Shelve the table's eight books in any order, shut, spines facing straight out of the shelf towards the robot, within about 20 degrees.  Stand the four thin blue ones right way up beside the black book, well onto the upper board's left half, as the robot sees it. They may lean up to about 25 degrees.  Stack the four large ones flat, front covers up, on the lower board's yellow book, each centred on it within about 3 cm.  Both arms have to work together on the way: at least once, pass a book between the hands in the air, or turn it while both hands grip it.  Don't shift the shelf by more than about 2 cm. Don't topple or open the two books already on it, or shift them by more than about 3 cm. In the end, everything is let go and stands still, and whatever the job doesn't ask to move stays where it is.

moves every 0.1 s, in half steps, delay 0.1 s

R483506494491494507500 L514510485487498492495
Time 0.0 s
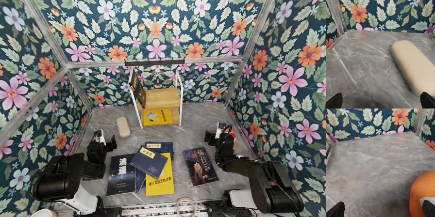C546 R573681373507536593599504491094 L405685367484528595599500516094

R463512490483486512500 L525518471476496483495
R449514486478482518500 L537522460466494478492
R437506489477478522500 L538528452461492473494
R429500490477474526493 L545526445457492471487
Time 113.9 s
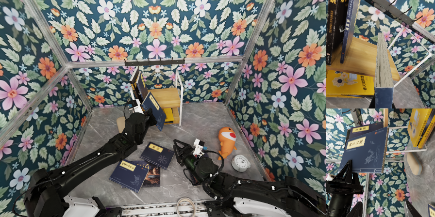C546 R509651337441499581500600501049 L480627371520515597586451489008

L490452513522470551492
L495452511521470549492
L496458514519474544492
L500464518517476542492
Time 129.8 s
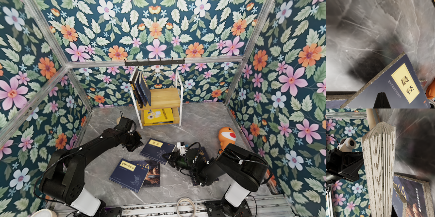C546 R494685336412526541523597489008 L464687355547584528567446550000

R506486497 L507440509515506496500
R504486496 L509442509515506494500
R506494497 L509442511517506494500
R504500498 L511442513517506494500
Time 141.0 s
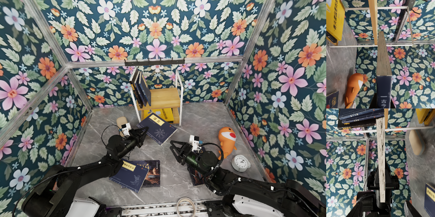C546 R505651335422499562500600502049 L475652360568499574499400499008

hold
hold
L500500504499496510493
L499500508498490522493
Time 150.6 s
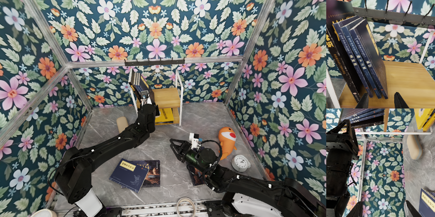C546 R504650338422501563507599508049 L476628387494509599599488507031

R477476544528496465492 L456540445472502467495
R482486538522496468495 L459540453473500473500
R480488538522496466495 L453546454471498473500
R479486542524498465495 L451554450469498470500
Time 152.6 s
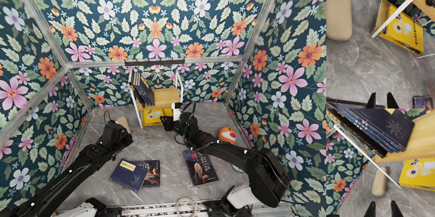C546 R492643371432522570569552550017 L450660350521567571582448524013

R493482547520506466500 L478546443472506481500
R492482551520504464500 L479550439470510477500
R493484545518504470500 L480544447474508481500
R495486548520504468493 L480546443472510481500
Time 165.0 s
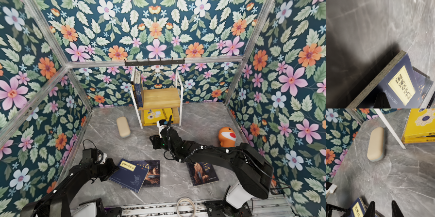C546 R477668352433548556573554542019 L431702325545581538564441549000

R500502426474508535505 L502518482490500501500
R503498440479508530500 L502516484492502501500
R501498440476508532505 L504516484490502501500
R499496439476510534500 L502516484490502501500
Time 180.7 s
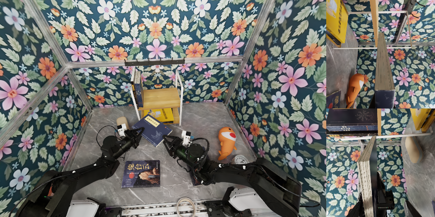C546 R497654344425503566503600500049 L470653359567499574499400500008

R534536468491502491500
R523530478493500493500
R520526482495500493500
R518520484494500495500
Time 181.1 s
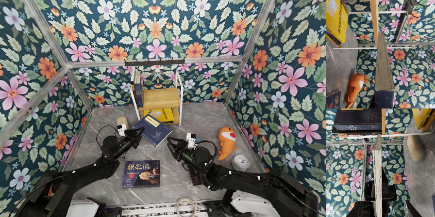C546 R501652340424500566501600502049 L470653359567499574499400500008

R516522486494500495500
R515528488493500493500
R514532487493502493500
R514532487493502493500
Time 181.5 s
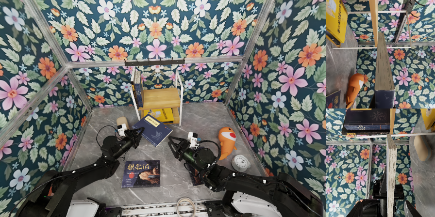C546 R503647339425495565498600505049 L470652359567499574499400499008

R513532489493500493500
R511534489493500493500
R511538491491500491500
R509542491491500491500
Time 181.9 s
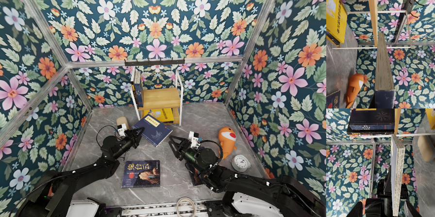C546 R503645338425492565496600507049 L470652359567499574499400499008

R509544493489502491500
R507548493489500489500
R509546495489502489500
R509546493489500489500
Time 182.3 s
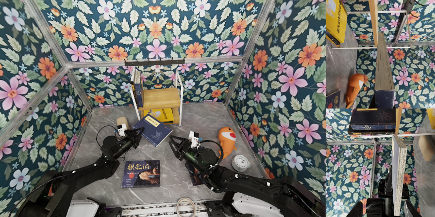C546 R504645338425492565496600507049 L470652359567499574499400499008

R507540495491500491500
R502528496493500493500
R500514500
R500506500
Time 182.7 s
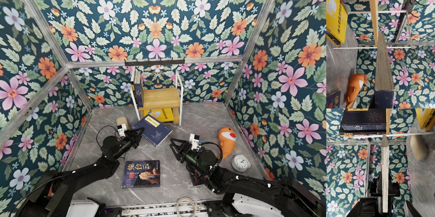C546 R505650337425498566500600503049 L470653359567499574499400499008

hold
hold
hold
L498500504501494512492
L497498508500490522492
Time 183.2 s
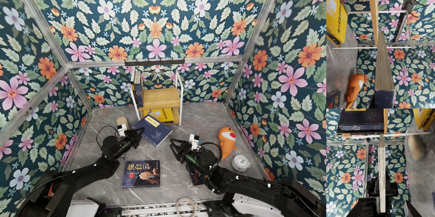C546 R505651338425499566500600502049 L470653359567499574499400499008

L497498512498484532492
L494488517500482536492
L498458522508480539492
L499442524513478544492
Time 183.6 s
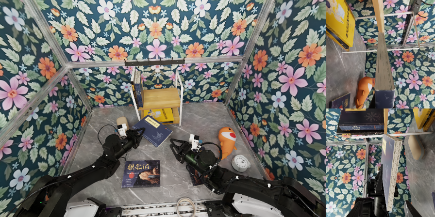C546 R505651338425499566500600502049 L470653359562508578512401500008

L501432522517476548492
L500430520518474550492
L498440522516472552492
L493448523514472554492
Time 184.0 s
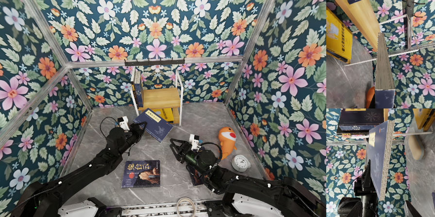C546 R505651338425499566500600502049 L474644362554512584532406493008

L493450523514472556492
L493450523514470556492
L495456524512470556492
L494462521512470556492
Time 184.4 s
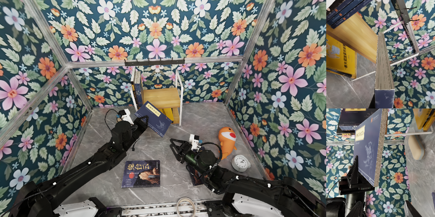C546 R505651338425499566500600502049 L475636365543514589551415489008

L492462521512470556492
L492458521512470556492
L494454521514472556492
L494454519514472556492
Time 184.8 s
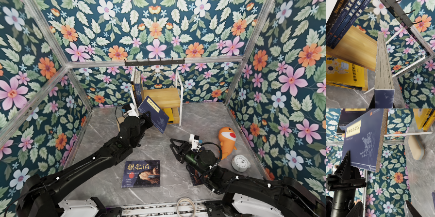C546 R505651338425499566500600502049 L478629368527516595573432490008

L494452517516470554492
L494450517516470552492
L494446515518470550492
L494440515521470547492
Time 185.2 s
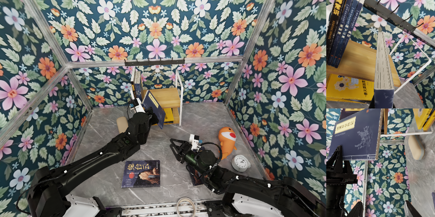C546 R505651338425499566500600502049 L480624370513512598588452494008

L496440516521472547492
L500442516519472544492
L502452518517476542492
L504460519516478540492
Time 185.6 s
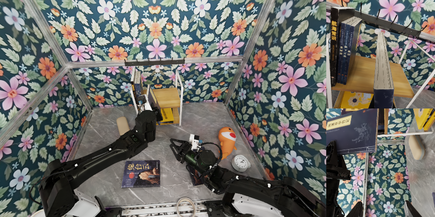C546 R505651337425499566500600502049 L482620373502506600596471500008

L494470538511486529492
L486474555510492521492
L479478574507498511492
L476484588505502507492
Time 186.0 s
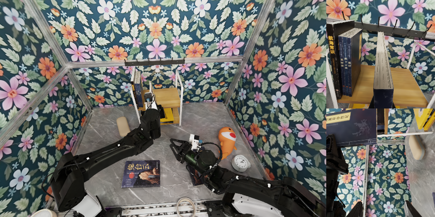C546 R504651337425499566500600502049 L482618378493499600599487507008

L489486565504506504492
L495490564504508502492
L494488568504508502492
L496484570504508500492
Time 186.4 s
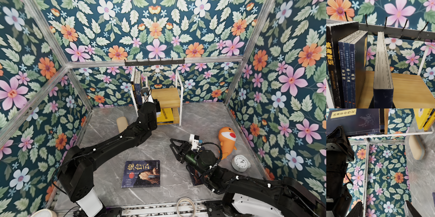C546 R504651337425499566500600502049 L478620390491498600599489509008

L485492579502506502492
L481496580500506504492
L486496573498506504492
L486500571498506504492
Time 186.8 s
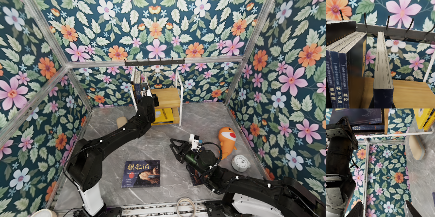C546 R504651337425499566500600502049 L474621402491498600599489509008

L484504569498506504492
L486502557500504502492
L487500545502502500492
L493504525500502500492
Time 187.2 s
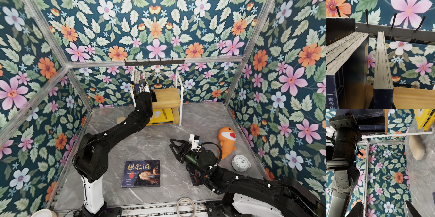C546 R504651337425499566500600502049 L471623411490497599599489510008

L500506516500504502492
L501510512
L499512512496502504492
L499512510496502504492
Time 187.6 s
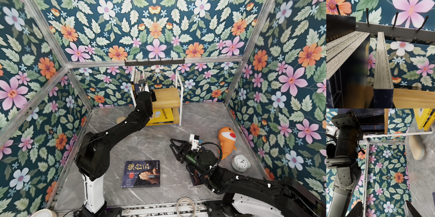C546 R504651337425499566500600502049 L471623413490497599599488510008

L497512510496502504492
L499512510496502504514
L497512510496502504510
L497512510496502504508
L499514510493502505500
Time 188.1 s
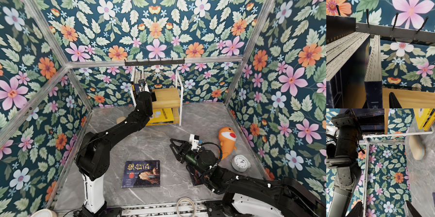C546 R504651337425499566500600502049 L470623413490496599599488509019

L501514508494502503500
L504510504494502503500
L504506502
L504514484496500504500
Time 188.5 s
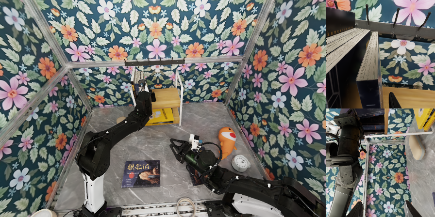C546 R504651337425499566500600502049 L470625414491497600599489509018

L505524470494498503500
L505532442491496505500
L500526415493494505500
L498496413
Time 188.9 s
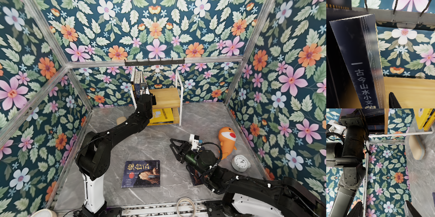C546 R504651337425499566500600502049 L471633411491504600599494509018

L494454415509494495500
L486434424513492493500
L486440428513492493500
L487452438511492495500
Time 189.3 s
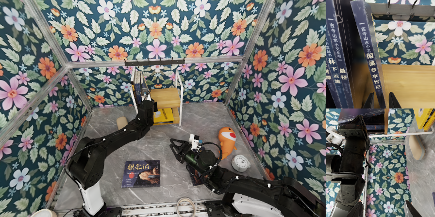C546 R504651337425499566500600502049 L473632401492506600600495508018

L490444443511496493514
L492432445513498491514
L489440452511496491508
L486456462509496493500
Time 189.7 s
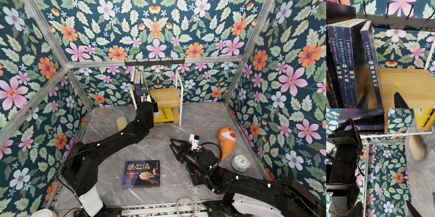C546 R504651337425499566500600502049 L474626395493502600599492507031

L485478476504494496500
L486492482502494498500
L486492482
L486492482
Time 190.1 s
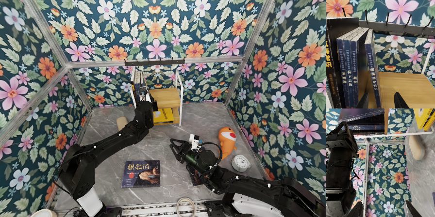C546 R504651337425499566500600502049 L474623393493500600599491507031

L488490485
L491486487
L495488491
L500496498
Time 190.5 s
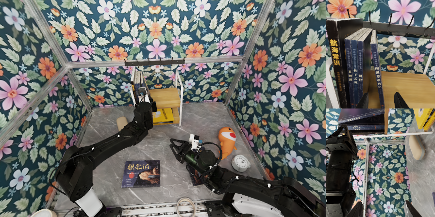C546 R504651337425499566500600502049 L472622391491499600599490509031

L502502500
hold
L502504502
L502504502
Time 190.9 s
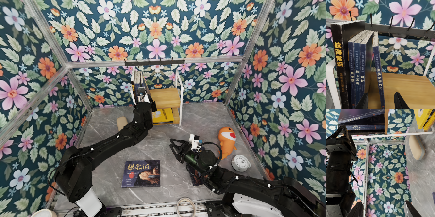C546 R504651337424499566500600502049 L472621391490499599599490510031

L502502502
L502504502
L502504502
L502504502
L502504502
L502504502
L502502502
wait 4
R509516493497492490500 L509522489488502497500
R520532486494482481500 L517542476479504492500
R526550481491474471500 L522560462469504488500
R529570479488470462500 L521564454465504486500
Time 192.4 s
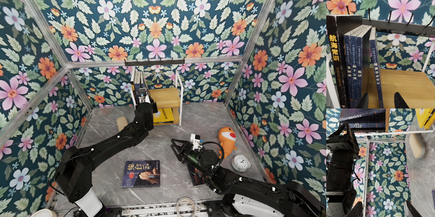C546 R507650337422499563501600503049 L474624389492503600599489508031

R531568477489466458492 L524558444462504482494
R539558478489466458492 L531554437460506479494
R533540480492470465495 L526542445466504480500
R525530479493472471500 L524532450470504482500
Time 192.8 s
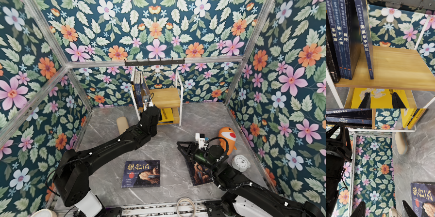C546 R514656336418513556517599501042 L481635382498522598599485505026

R520528480493472475500 L519522456474504481500
R526532483491476475495 L521518456474504481500
R532530487493478475495 L526516453474506481500
R536528486493476473493 L530522447470506480494
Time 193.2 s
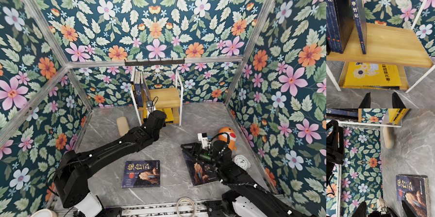C546 R519661335416525548529596500039 L486643376503536593598480504026

R544528485495476471495 L533532441466506480494
R544530485493476473500 L531534441466504482500
R548538481491476469495 L533542439464504484500
R552546482488476466495 L535546440462506484500
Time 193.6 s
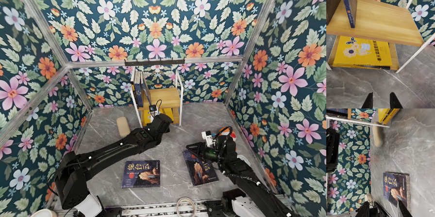C546 R527664336417536543542591503032 L493649368512549586596473502021

R548542481487478468500 L532548445463504486500
R543536479489478473500 L528556449465504490500
R535532474489478477500 L524562450464502494500
R535524476488478479495 L522566450464502496494
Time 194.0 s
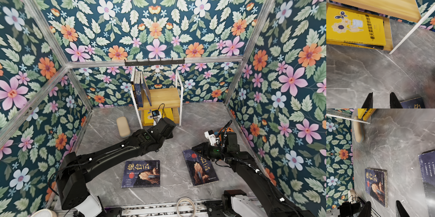C546 R535671337423552536557582503029 L498655359519561577594467503021

R535522478488480481495 L520568450464502496494
R545528479487480476493 L526568445462504494494
R553534480485480472495 L533570439461504492500
R553534480483482472500 L531570441460504493500
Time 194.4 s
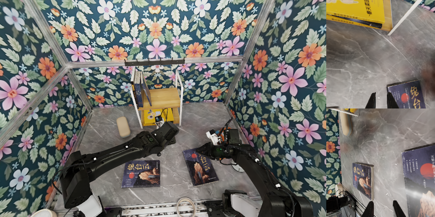C546 R541675337427561530566575506021 L503663352525571566593463504013

R555536478481480472495 L533574437458506493500
R557538476481480470495 L534574435457506493500
R553534476481482472500 L529568437460504493500
R555536474479480469495 L535570436459506491500
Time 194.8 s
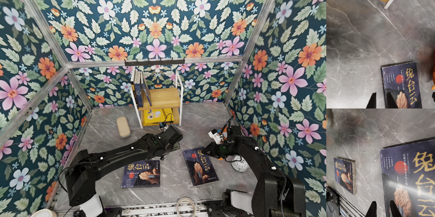C546 R549680338434571523575566509015 L509670345532578554591459506013

R559536475477480469495 L540570434459506489500
R557534476479484473500 L537568442463506492495
R559534473477484471500 L541568440461506490494
R560534471477482469500 L545568441461508488500
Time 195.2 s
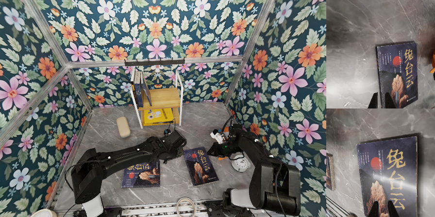C546 R558686338446583515584552514011 L516679336540584536588454509007

R553530474477484473500 L540560446465506488500
R550540467475482473495 L539568444465506490500
R544546463475480475495 L539570444465506492500
R535542462474484479500 L529560453468504494500
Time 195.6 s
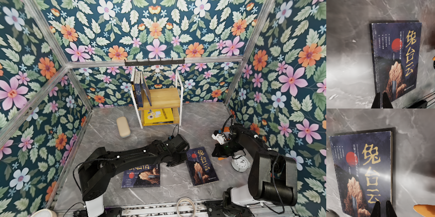C546 R566692338459591508590539520005 L523687329547586521586450512004

R529540473480490484496 L522562466476502497496
R524536483485496486500 L516558480484500500500
R520536486487498488500 L514556487490498503500
R507534473482500496500 L506556487491498507500
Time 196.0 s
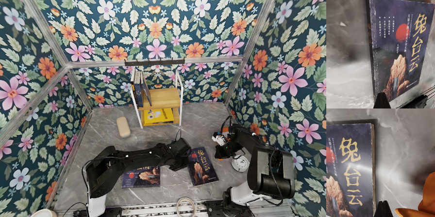C546 R570697339468595505592530524000 L527694325550586512584448514000

R497530459476500499500 L498548486491498509500
R489526452473500503500 L491542487493498509500
R488522450473500505500 L489540487493496511500
R486522450473502505500 L487542486493496511500
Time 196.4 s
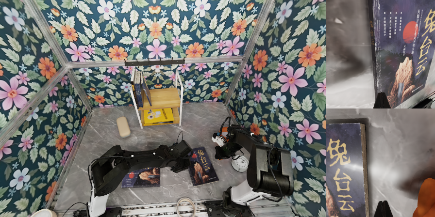C546 R571700339470595504593528524000 L529699324550586511585449514000

R486520450473502505500 L485542486490496513500
R484520448473502507500 L485542488492496513500
R488518450473502505500 L483538490492496513500
R489514454475504505500 L485532490493496511500
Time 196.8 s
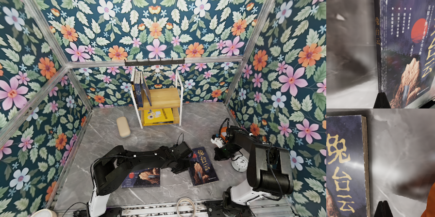C546 R570702337470595501593529525000 L529702323548587509586451515000

R491510459475504505500 L485526490493496509500
R491510459477504505500 L487524492495496509500
R491508459477502505500 L487524490495496509500
R491508459477502505500 L487524492495496509500
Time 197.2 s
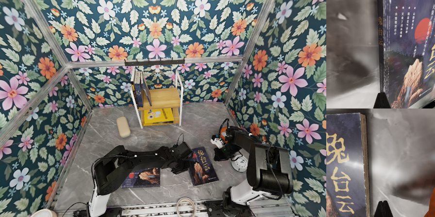C546 R570703337470595501593529524000 L528702323547588509586452515000

R490506461477502505500 L487522492495496509500
R492504465481502504500 L487516494495498507500
R495500473488502503500 L488508497497498506500
R496498483492500501500 L492504497
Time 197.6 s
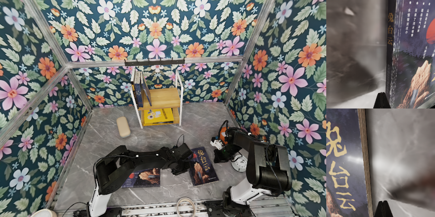C546 R569704333468595494592532521000 L528705322545589508587454517000

R497498492 L494502499
hold
hold
R502498504
